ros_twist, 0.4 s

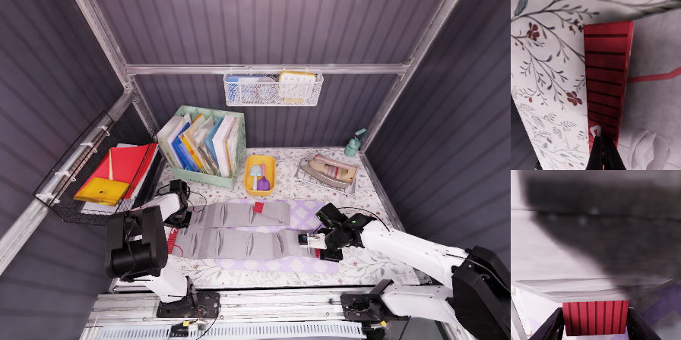R 173 -165 45, 2 16 -99, 100 -10 0, 53. L 274 424 28, 1 38 -93, -4 -93 -38, 0. Camera -44 80 798, 63 1 -78, 1 -100 0

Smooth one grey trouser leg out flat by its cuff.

right_twist: {linear: {x: 0.009, y: -0.076, z: -0.002}, angular: {x: -0.01, y: 0.01, z: 0.06}}
right_gripper: {position: 0.012}
left_twist: {linear: {x: 0.000, y: 0.000, z: 0.000}, angular: {x: 0.00, y: 0.00, z: 0.00}}
left_gripper: {position: 0.000}
